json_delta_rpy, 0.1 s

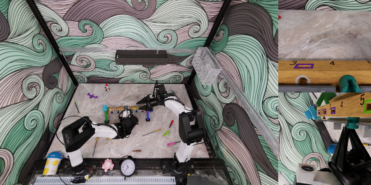R 342 -60 198, -1 92 -38, -42 -35 -84, 41. L 340 28 111, 94 6 -34, 6 -100 -1, 5. Camera -134 -53 896, 65 -1 -76, 0 -100 1

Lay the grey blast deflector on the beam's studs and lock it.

{"left": {"position": {"x": 0.2, "y": -0.1, "z": -0.5}, "grip": 0.00}}
